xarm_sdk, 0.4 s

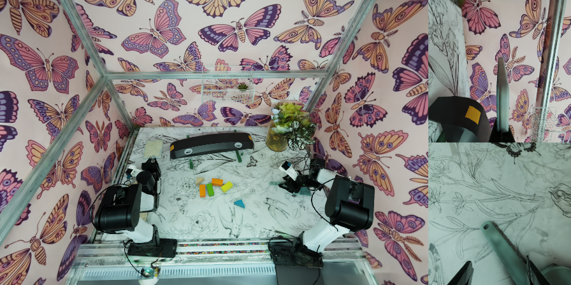R 326 -302 48, 32 54 -78, 79 -61 -10, 56. L 365 371 165, 97 22 -3, 3 0 100, 3. Camera -118 43 898, 63 3 -77, 5 -100 1
right.set_servo_cartesian([326.1, -302.3, 48.2, -172.5, -38.5, 47.7])
right.set_gripper_position(498)
left.set_servo_cartesian([365.3, 371.2, 165.1, 91.6, -0.3, 102.9])
left.set_gripper_position(27)

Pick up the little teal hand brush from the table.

right.set_servo_cartesian([343.8, -312.5, 72.8, -179.1, -35.6, 12.0])
right.set_gripper_position(500)
left.set_servo_cartesian([365.3, 371.2, 165.0, 91.7, -0.4, 102.9])
left.set_gripper_position(0)
